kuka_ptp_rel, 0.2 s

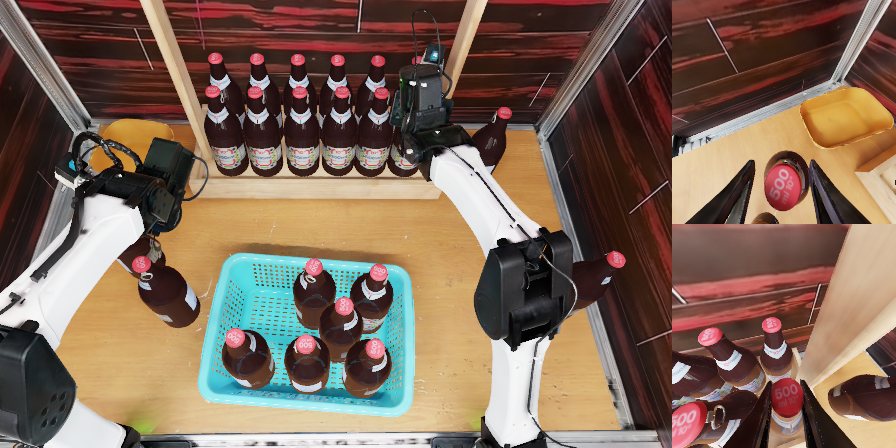R joints 16 124 111 -14 26 14, 615 -207 242, 88 -21 -43, -23 -97 0, 29. L joints -14 97 81 -60 -54 -71, 369 352 217, 32 76 -56, 91 -41 -5, 56. Camera -7 -12 867, 48 -4 -88, -1 -100 3

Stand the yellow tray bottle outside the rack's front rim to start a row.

R: PTP_REL {A1 -0.01, A2 0.15, A3 -0.57, A4 0.73, A5 -0.01, A6 0.00}
R: GRIP(0.0)
L: PTP_REL {A1 0.14, A2 0.14, A3 0.03, A4 0.22, A5 0.04, A6 0.17}
L: GRIP(47.7)
